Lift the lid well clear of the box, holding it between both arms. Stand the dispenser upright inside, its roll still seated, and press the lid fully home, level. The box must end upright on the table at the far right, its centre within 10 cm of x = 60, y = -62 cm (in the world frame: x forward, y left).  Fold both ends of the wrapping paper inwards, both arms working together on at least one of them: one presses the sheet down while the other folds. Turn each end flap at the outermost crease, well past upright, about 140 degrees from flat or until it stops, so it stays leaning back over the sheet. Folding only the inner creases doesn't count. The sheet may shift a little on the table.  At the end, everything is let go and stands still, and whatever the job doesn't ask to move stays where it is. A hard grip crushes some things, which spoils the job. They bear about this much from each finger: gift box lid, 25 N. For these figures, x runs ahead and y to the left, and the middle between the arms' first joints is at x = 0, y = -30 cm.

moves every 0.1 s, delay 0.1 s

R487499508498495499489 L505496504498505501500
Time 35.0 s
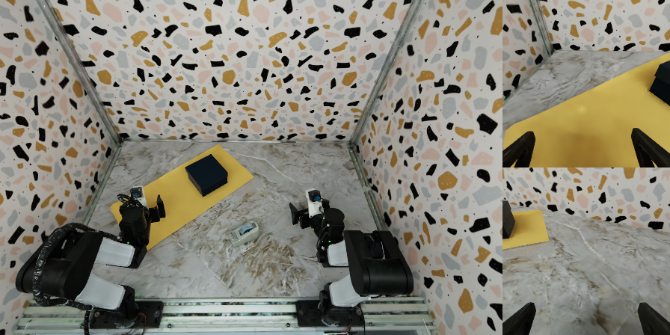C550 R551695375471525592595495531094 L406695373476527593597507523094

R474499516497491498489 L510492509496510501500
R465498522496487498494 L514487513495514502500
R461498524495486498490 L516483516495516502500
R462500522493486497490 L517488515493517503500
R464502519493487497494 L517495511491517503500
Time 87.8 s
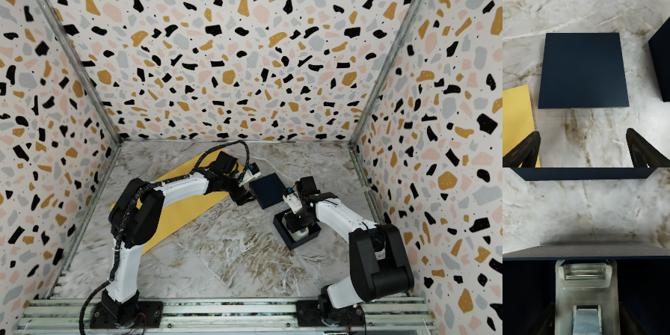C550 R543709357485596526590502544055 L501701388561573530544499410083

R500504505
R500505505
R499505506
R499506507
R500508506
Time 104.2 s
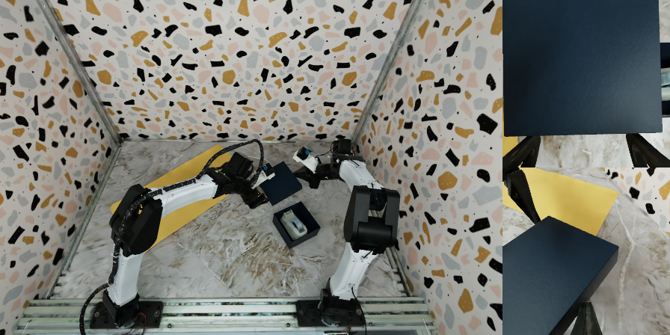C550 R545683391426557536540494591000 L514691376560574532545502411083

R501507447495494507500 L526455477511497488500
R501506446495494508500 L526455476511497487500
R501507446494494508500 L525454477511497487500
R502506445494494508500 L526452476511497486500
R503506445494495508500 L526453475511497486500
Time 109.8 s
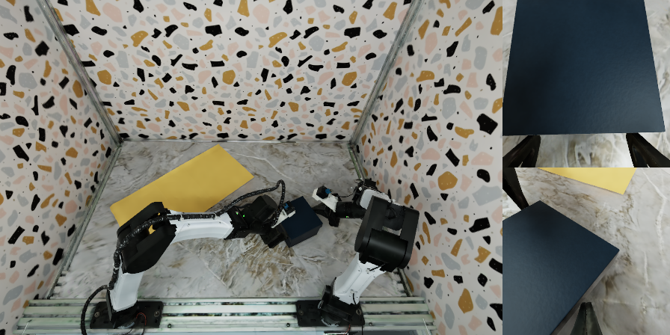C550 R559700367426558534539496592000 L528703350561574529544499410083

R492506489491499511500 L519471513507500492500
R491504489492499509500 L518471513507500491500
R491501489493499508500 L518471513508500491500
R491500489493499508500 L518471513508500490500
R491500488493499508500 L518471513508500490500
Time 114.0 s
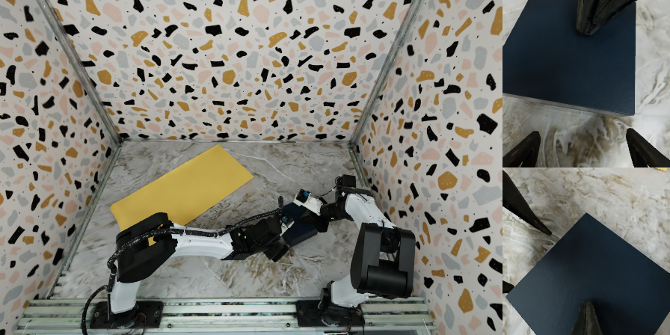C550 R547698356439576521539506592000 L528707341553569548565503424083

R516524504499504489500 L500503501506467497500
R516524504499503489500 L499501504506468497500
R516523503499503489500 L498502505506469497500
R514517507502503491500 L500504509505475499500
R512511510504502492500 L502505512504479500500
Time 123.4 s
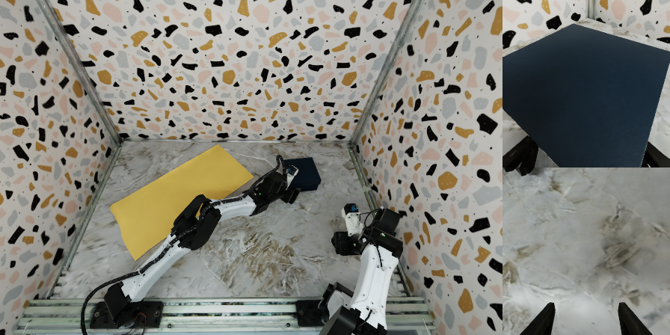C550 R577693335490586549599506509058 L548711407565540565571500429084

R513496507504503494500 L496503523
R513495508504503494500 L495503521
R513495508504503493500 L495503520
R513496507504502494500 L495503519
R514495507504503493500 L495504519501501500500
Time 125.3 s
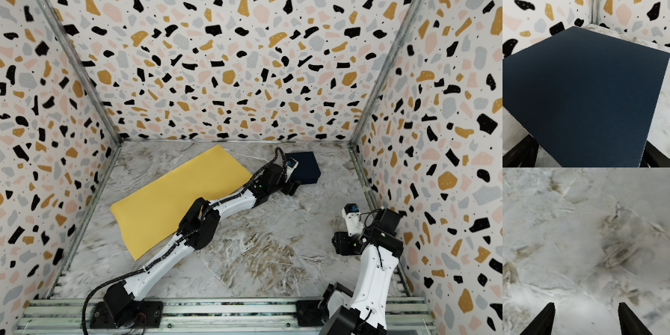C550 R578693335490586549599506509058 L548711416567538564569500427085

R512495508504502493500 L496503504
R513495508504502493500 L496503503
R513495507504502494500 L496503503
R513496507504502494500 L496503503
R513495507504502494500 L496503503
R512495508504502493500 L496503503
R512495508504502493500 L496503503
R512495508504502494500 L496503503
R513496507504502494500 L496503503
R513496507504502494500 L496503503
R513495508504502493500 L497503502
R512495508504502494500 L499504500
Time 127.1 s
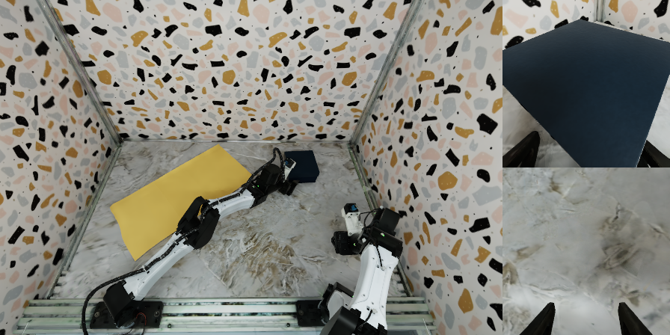C550 R575693338489586549599505513058 L543716416564539566571501430085

R499490547510501492500 L484446480504498496500
R499488548511502493500 L490447479504498494495
R496486549511502494500 L497446478505497492495
R493485548511502495500 L500445478505497491494
R491483549512502496500 L502444478505496490500
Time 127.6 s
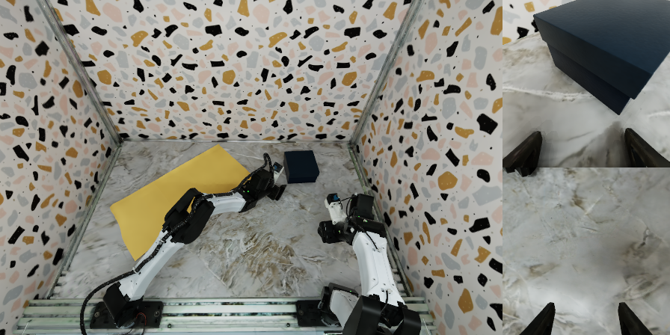C550 R566697348484587546598506521058 L530716411554546571578504438079

R488483551513501496500 L499445480505494489488
R485484553512501497500 L498446479505492489489
R482485554512500498500 L497449478504490489494
R489483548513501498500 L503451481504493489500
R488484548513501499500 L501454481503492490490
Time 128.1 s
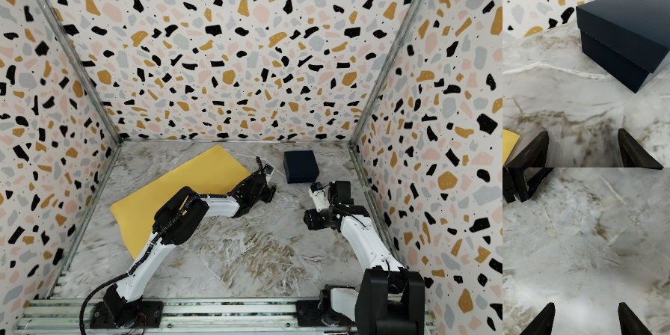C550 R556697360479586546596508528058 L520713406542546578587504450067

R485484550513500499500 L497457481503491491490
R478485554512498499500 L492461479502489492494
R484485548512499499500 L498461481502492491500
R485484546513500500500 L500461482502493491494
R484484544512500501500 L499463482502493492494
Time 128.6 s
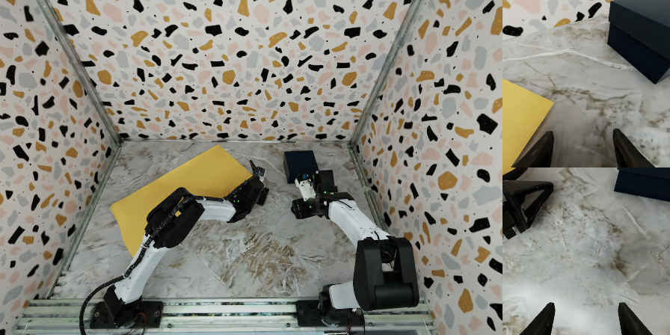C550 R547698369475585546594509534058 L511712403530547583593505464056

R479485547512498501500 L496466481501492493492
R476485548511497502500 L495468480501492493495
R474486550511496502500 L493469479500490493487
R472487552511496503500 L490470478500489493489
R470487553511496503500 L489471477500488493494
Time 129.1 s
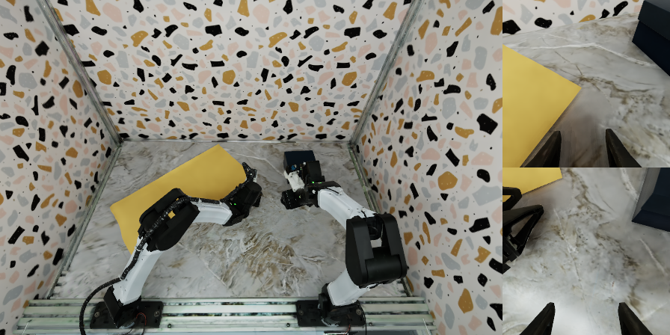C550 R536699381469584545590511542058 L501710399515548586598505481038

R478487544511497503500 L495471480501491493500
R477488543511497503500 L494473481501491494490
R475489544510496502500 L491474480500490494490
R469491549510494502500 L486476477500488494494
R476490541509496502500 L493475481500492494500
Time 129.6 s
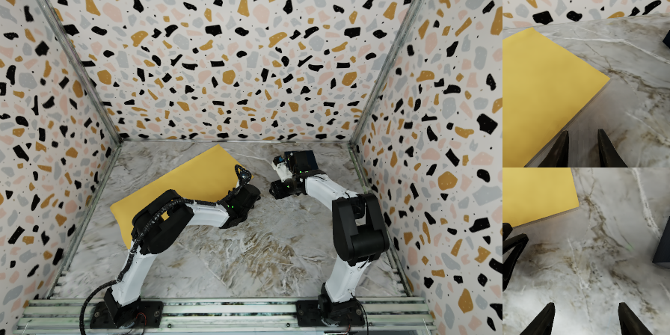C550 R525700393463582544586513549058 L492709394499550587600505498028

R477491539508496502500 L493476481501491494490
R476492540508495502500 L490477480500490494490
R470494546508494502500 L484479477499488495494
R478496534507495501500 L492479480500492495500
R478497533506495501500 L491480481500491495491
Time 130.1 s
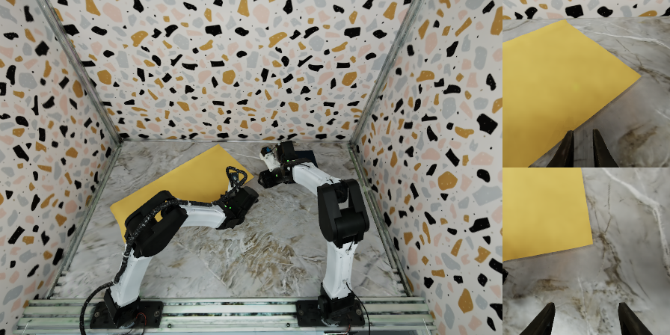C550 R515701404457580542582515555058 L483707390485551585599505514018

R477496535505495501500 L488482481500489495491
R471495544506494502500 L483484480499487496495
R468500543506493502500 L480487484498487496500
R470505537505493502500 L481489488499488496500
R479506529504495501500 L488488491500491496500
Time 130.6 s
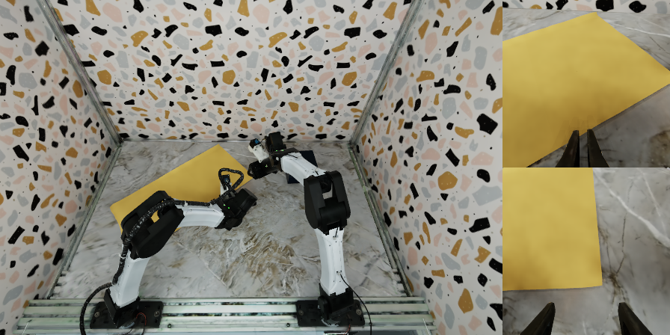C550 R504702416451578539577517562058 L474709386471553580595507529008

R487509523504496501500 L492491500500494495492
R492510519505498500500 L496494505500496495492
R494510519506498501500 L500496508500498495500
R496510517506499500500 L505498508500500495500
R497507516506500501500 L510501507500502496500
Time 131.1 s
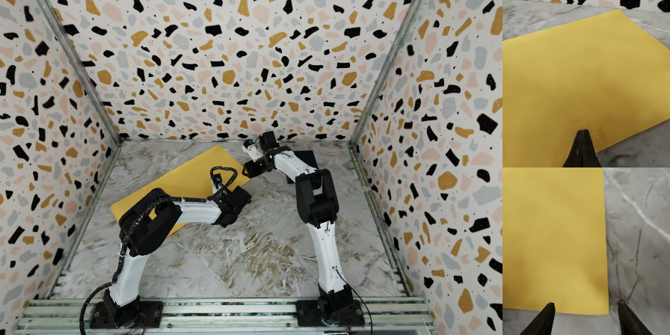C550 R500708418449579534574519564058 L467710389464554576592507538000

R498504517507500501500 L513501506500503496500
R498502517508500501500 L515500506500504496500
R499504516508501501500 L515498507500504495500
R499506515507501500500 L516497508500504495500
R500509514507501500500 L516498508500505495500
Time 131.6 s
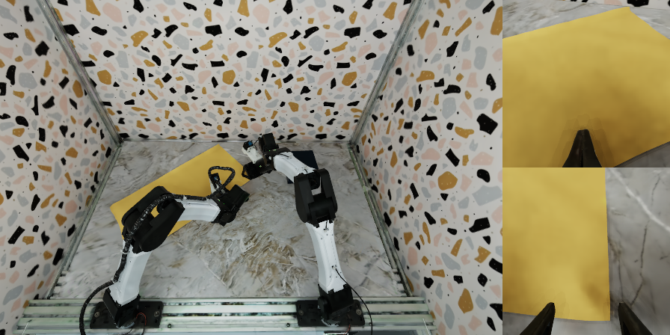C550 R500710418449579534574520565058 L465713391463554576592507540000

R500508514506501500500 L517497505500505496500
R500507513506501500500 L518496502500505496500
R500505513506501500500 L518495500500505496500
R500504513506501500500 L518495499500505496500
R500503513506501500500 L518495499499505496500
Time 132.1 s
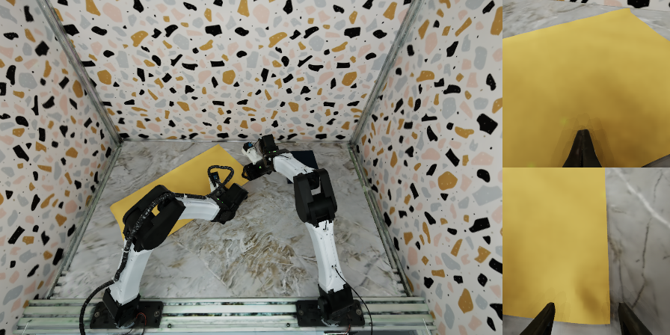C550 R500711419449579534574520565058 L465713393463553576592506540000

R501503513506501500500 L517496498499505496500
R501503513506501500500 L517496498499504496500
R500503513506501500500 L517496498499504496500
R500503513506501500500 L517496498499504496500
R501503513506501500500 L517496498499504496500
R501503513506501500500 L517496498499504496500
R500503513506501500500 L517496498499504496500
R501503513506501500500 L515496498499504497500
R501503513506501500500 L510497497499503498500
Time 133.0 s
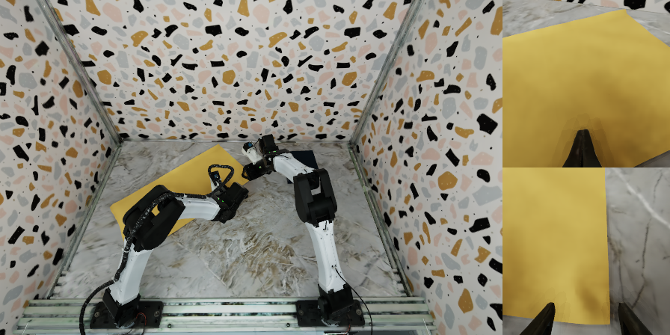C550 R500711419449579534574520565058 L467713394466554577592504538000

R500503513506501500500 L507498497
R501503513506501500500 L505498497
R501503513506501500500 L505498497
R500503513506501500500 L505497497
R500503513506501500500 L505497497
R501503513506501500500 L504497497
R501503513506501500500 L505497498
R501503513506501500500 L505497498
R500503513506501500500 L505497498
R500503513506501500500 L505497498
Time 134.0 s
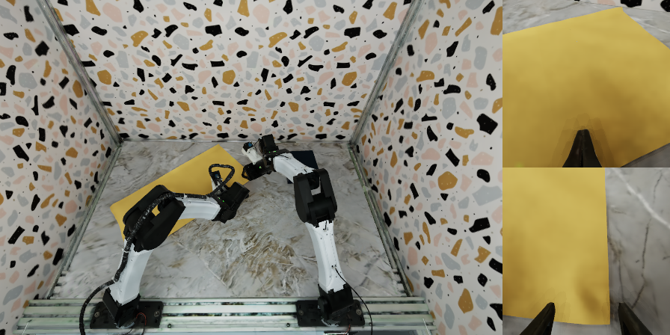C550 R500711419449578535574519565058 L467713393467555577593504537000

R501503512505501500500 L505497498
R501503511505501499500 L504497498
R501502510505501499500 L503497499
R501502510505501499500 L501497500
R501501510505501499500 L500497500
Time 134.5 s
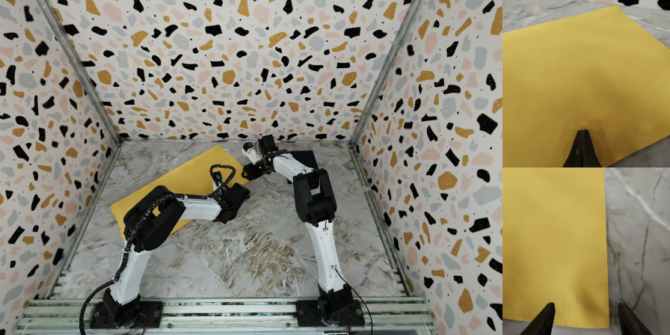C550 R499712419449578535574519565058 L468713393468555577593504536000

R501501510505501499500 L500497500
R500503513506501499500 L500497500
R500505515508502499500 L500497500
R499505516508502499500 L500497500
R499507515509502499500 L500497500
R499507516509502499500 L500497500
R500509515508502499500 L500497500
R500508515507502499500 L500497500
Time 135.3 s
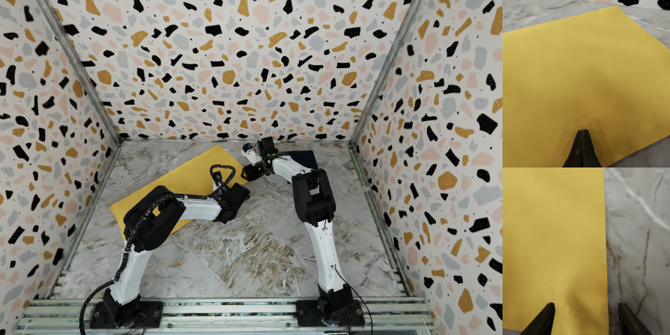C550 R499714421448577538574517566058 L468713393468555577593504536000

R501508513506502499500 L500497500
R502509512506502498500 L500497500
R502511511505502498500 L500497500
R502513510505502498500 L500497500
R502516508504502498500 L500497500
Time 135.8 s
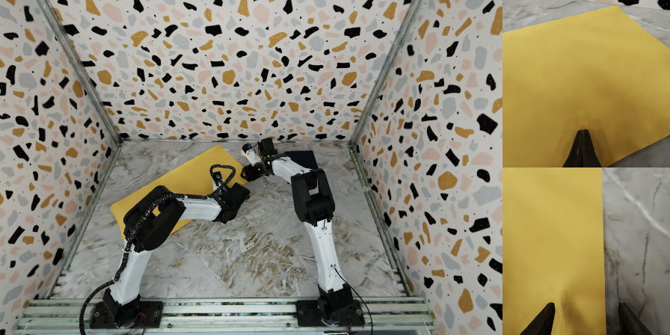C550 R498715422448575540573516566058 L468713393468555577593504536000

R503518507503502498500 L500497500
R503521506502502497500 L500498500
R504523505501502497500
R504526504501502497500
R500500500500500500500
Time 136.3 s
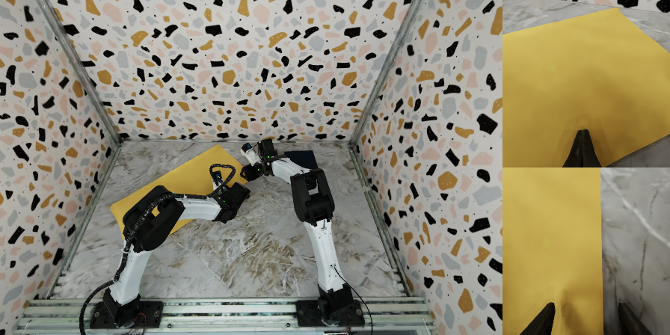C550 R497715424447573543573514567058 L468712393468555577593503536000

R500500500
hold
hold
hold
hold
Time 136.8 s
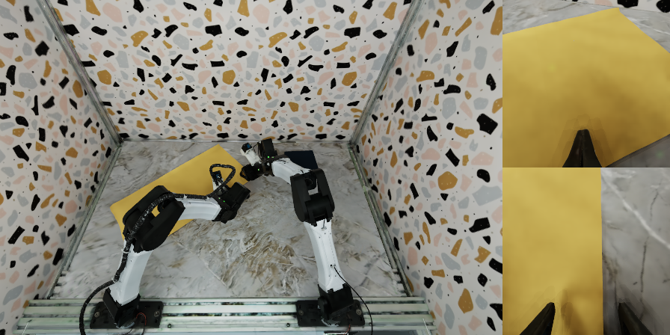C550 R497715423446573542573515567058 L468712393468555577593503536000

hold
R501498498499501499500 L500508498
R501495495498502498500 L499516497499500500500
R501495493497502497500 L498522496498500500500
R501496491496502496500 L498527496497500501500
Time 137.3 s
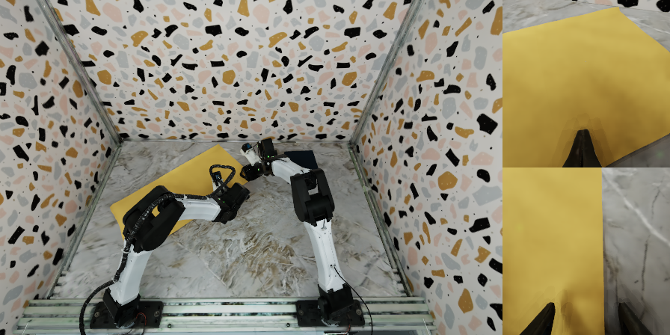C550 R497715423447574541573515567058 L468713393468555577593503536000

R498497490498502497500 L497527495496500502500
R495498489 L495528493494500503500
R493498488 L494528492493500504500
R491498487 L494527491493500504500
R491499487 L493527491493500505500
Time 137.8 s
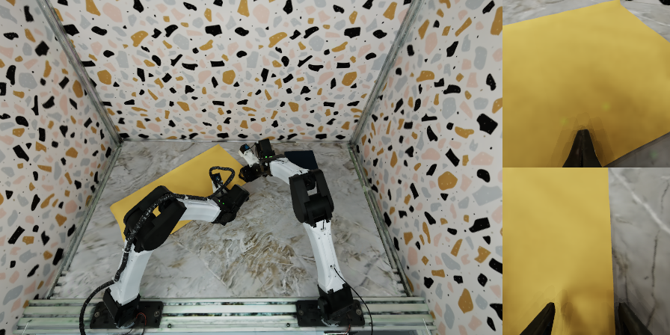C550 R496715420449576540573515566058 L468715392469556577593503535000

R491499488 L493527492493500505500
R494498488 L493526492494500505500
R496497487498502499500 L494526493494500504500
R494489489 L494526493494500504500
R492481491499501501500 L494526493494500504500
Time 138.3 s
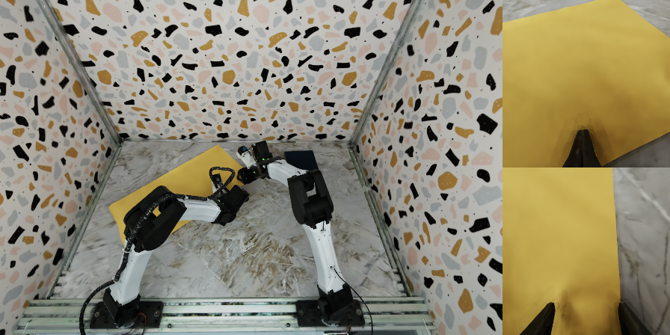C550 R494715419450576541575514565058 L468716391469557576593504535000

R492475491 L494526493494500504500
R491469491 L494526492494500504500
R490463492 L494526492494500504500
R488457494502499503500 L495526493494500504500
R493466500498498507500 L495526493493500504500
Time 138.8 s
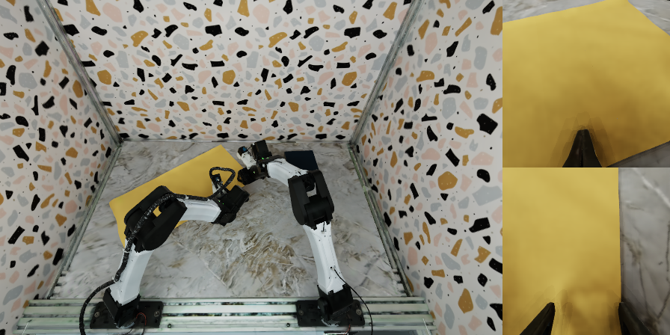C550 R495713416453579538576515563058 L468716391468556576593505536000

R500477506494498511500 L495525493493500503500
R504483510491498515500 L495525493493501503500
R507493512490498517500 L496525493493501503500
R508506511490499516500 L496525493493501503500
R504510509492500515500 L496525493493501503500
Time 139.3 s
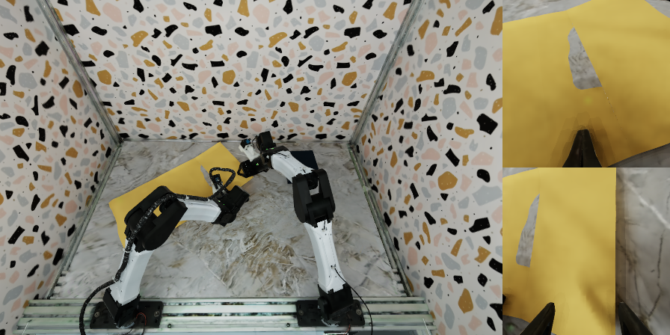C550 R497709419442576529572532561058 L468716391467556576593504536000

R491507499493499514500 L496525493493501503500
R481501492494499514500 L496525493493501503500
R475484488498499513500 L495524493493501503500
R471472486500499511500 L496524493493501503500
R476471487501499508500 L496524493493501503500
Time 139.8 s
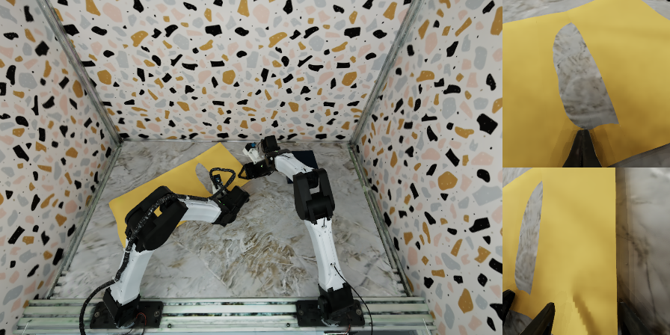C550 R494712415432570521567548556058 L468716391467556576593505537000

R477459488502500505500 L497517496496500502500
R474449484503499504500 L499510499498500501500
R473445482503499503500 L500506501499500500500
R474447482504498503500 L497492500500499500500
R483451490505500503500 L494478499502499500500
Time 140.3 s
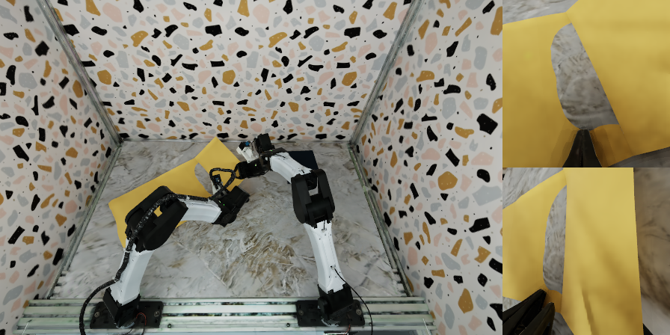C550 R485703408431570518566551556058 L467716391467555576593505537000

R493460498505502502500 L493474498
R499467504506503502500 L482472490503499499500
R500469507507503502500 L473471484505499498500
R500469509508503502500 L471473483505499497500
R500469510509502502500 L473476483506499496500
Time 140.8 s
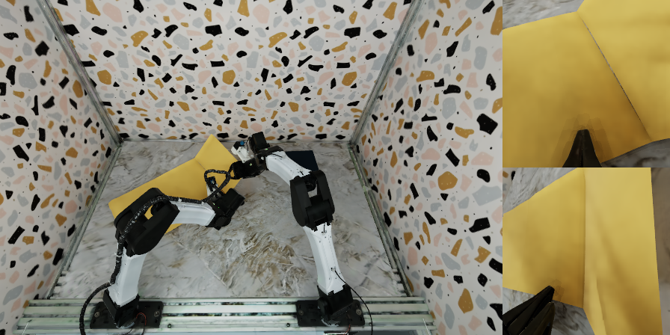C550 R483700406431570516566553553058 L460713384466557575593507536000

R500469510509502502500 L473480484506499495500
R500469510510502502500 L470485480505500496500
R499468510510502502500 L478485488505500496500
R499468510510502502500 L479484489506499496500
R499468510510502502500 L478484488507499496500
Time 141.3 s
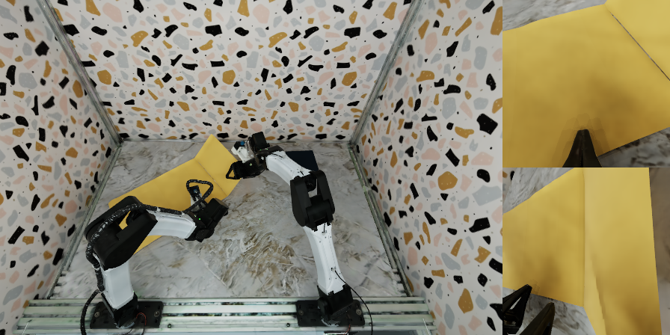C550 R484700405431571516567553553058 L449712374468557575593505536000

R499469509510501502500 L470487480506499497500
R499469509510501502500 L476486487506499497500
R498469509509501502500 L479492489506499497500
R497468508509501502500 L481500489505500498500
R497468508510501502500 L483502490504500498500
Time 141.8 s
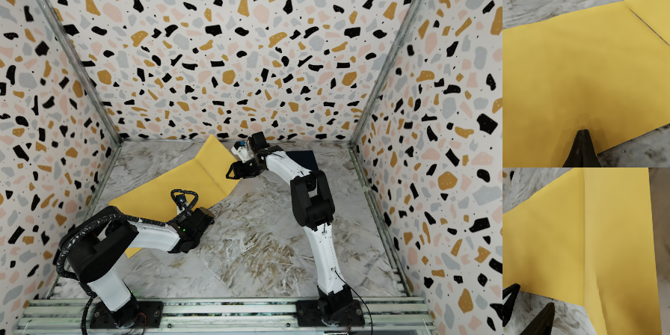C550 R484700405431571516567553552058 L439714364468557575593505536000

R490465503511501503500 L488509494502500499500
R483462499511502503500 L494515500501500500500
R474459490511502504500 L493516498499500502500
R468458485511502504500 L492517495496500503500
R472461487510502504500 L493517491492502503500
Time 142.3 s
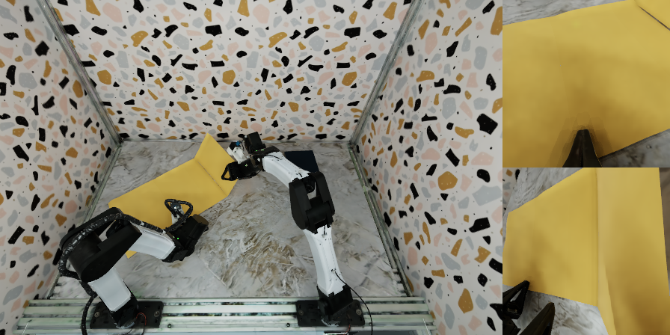C550 R478696400431571516566552554058 L436716363467554578593502537000

R472467488510503503500 L492518490491502504500
R472474488510504503500 L492519490490502504500
R477479492510505503500 L492519490490502504500
R475485491509504504500 L493518491491502504500
R473488492510504505500 L494517492491502504500
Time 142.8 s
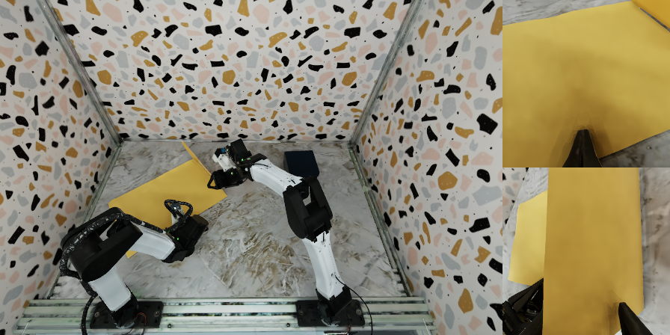C550 R466696388432572515566551555058 L436716363467553578593502538000

R476487495510504505500 L494516492491502503500
R475494494508503505500 L496512495493502502500
R470504489505502506500 L498509498495501502500
R473503489504500506500 L498509498495502502500
R475498488502499507500 L499502498496502501500
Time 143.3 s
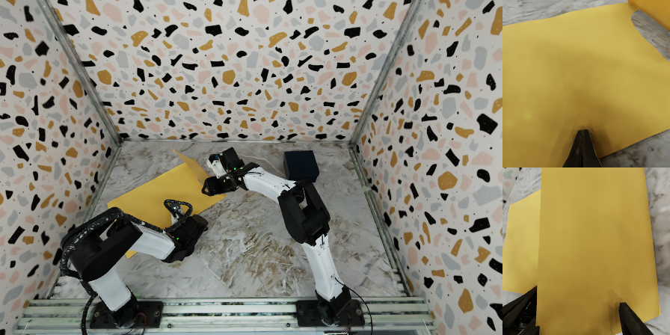C550 R462699387435572523570545555060 L435716363466553578592502538000

R477494487500498507500 L500495498496502501500
R483470491499498507500 L499479497497502500500
R489447495499497507500 L498464496499502499500
R493449497499498506500 L499465500
R498458503502499506500 L500475503
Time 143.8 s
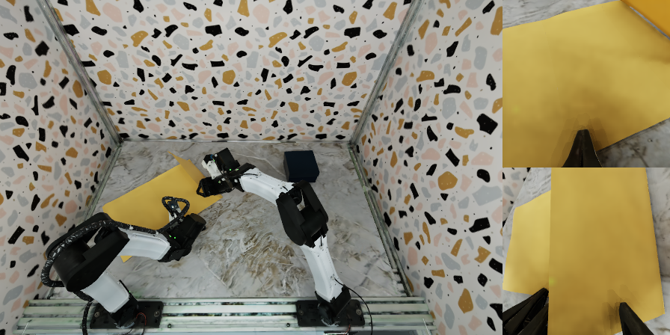C550 R457692384432571520567549556060 L435709361469555577593501536000

R501473502503500504500 L500489503
R502478503504501504500 L499494502
R500477506505501504500 L500492504
R500475508506501505500 L501491505
R500475508506502505500 L502491506
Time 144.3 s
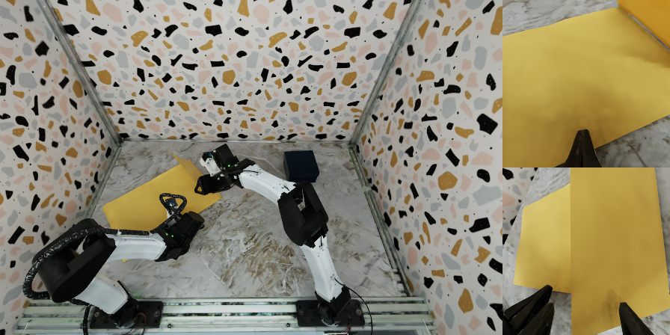C550 R457692383433572517567550555060 L434709361468557576593504536000

R499475509507502505500 L502490506
R499474509507502505500 L502490506
R499474509507501505500 L502490506
R499474509507501505500 L502490507
R499474509507501505500 L502490507
R499474509507501505500 L502490506
R499474510507501505500 L501491506
R498474509507501505500 L501491505
R498474509507501505500 L501491505
R499474510507501505500 L501491505
R499474510507501505500 L501491506
R498474509507501505500 L501491505
R499474510507501505500 L501492505
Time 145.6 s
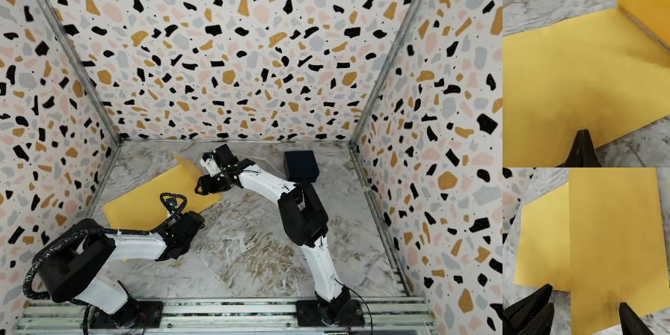C550 R458692382433572516567550555060 L435709361469556576593504536000

R498474509507501505500 L501492505
R498474509507501505500 L500492504
R498474509507501505500 L500493504
R499474510507501505500 L500493504
R498474509507501505500 L500493504
R498476509507501505500 L500493504
R498480509506501505500 L500493504
R498483509506501504500 L500493504
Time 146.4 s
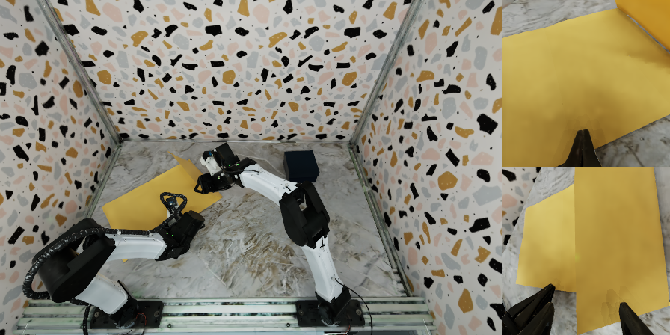C550 R458690383432571518567550555060 L435709361469556576593504536000

R499484508505501504500 L500493504
R499484508505501504500 L500494504
R499484508505501504500 L499495503
R499484507505501504500 L499496502
R498484507505501503500 L498496501
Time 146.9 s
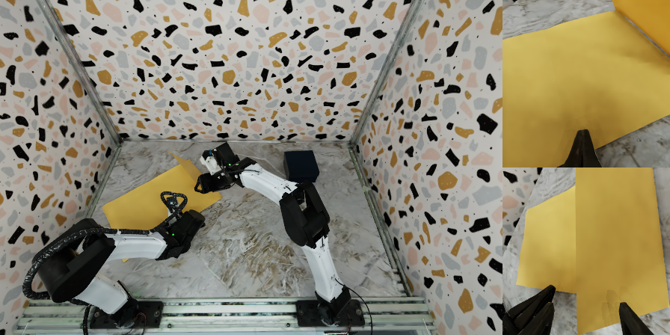C550 R457690383432571518567550555060 L435708362469556577594503535000

R499484507505501503500 L498496502
R497489513506504503500 L489503498502500499500
R496494520507507503500 L480511495502502498500
R495495521507507503500 L475523491500503499500
R494497519507506503500 L479530489497504500500
R494501514505504502500 L493527494497505500500
R495505510504503501500 L501526496497505499500
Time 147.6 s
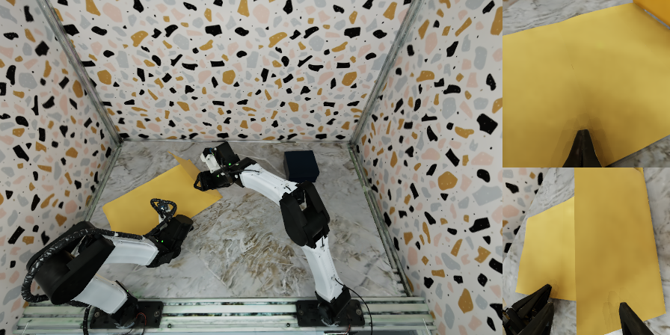C550 R457688386431569524568549554060 L426714359468556576593505536000

R493513503502503500500 L503522496497504499500
R491520499 L501520495498503499500
R486528493 L498522489494503500500
R481533488 L496525484490503502500
R479532489 L495526482488504503500
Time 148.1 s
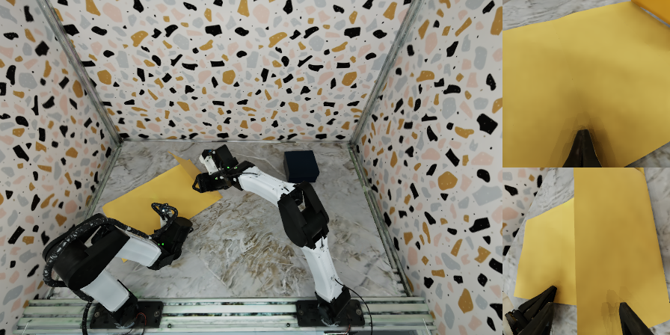C550 R455691384431568525568549554060 L427716361469553579594502535000

R480532492 L495527481487504503500
R485531496502503499500 L495527481487504503500
R489530499502503499500 L495527481487504503500
R494521502502503499500 L496521483489503502500
R497513504501503499500 L497515485491503501500
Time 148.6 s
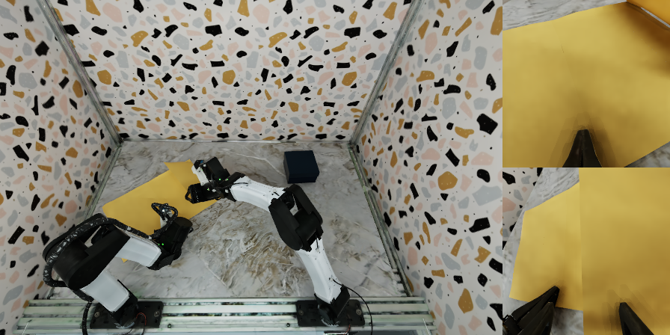C550 R448698379431568524568549555060 L427716361469553579594502535000

R501495507502502500500 L496504486493503500500
R503480508502501501500 L495493488494502500500
R505466509503500502500 L493483491497501499514
R505452509504499503500 L493477495499499499505
R498464496508497504483 L487484489494497496508
